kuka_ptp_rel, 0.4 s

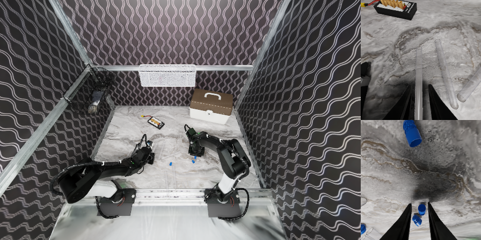R joints 29 98 57 -47 1 40, 254 -164 21, 4 0 -100, -18 -98 -1, 31. L joints -41 78 18 15 -17 -16, 262 142 25, 69 -22 -69, -29 -96 1, 31. Camera -135 -57 891, 63 0 -78, 0 -100 0

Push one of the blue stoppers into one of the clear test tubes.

R: PTP_REL {A1 -0.04, A2 -0.16, A3 -0.24, A4 0.06, A5 0.00, A6 -0.07}
R: GRIP(29.8)
L: PTP_REL {A1 0.03, A2 0.17, A3 -0.12, A4 0.28, A5 0.02, A6 0.03}
L: GRIP(30.1)
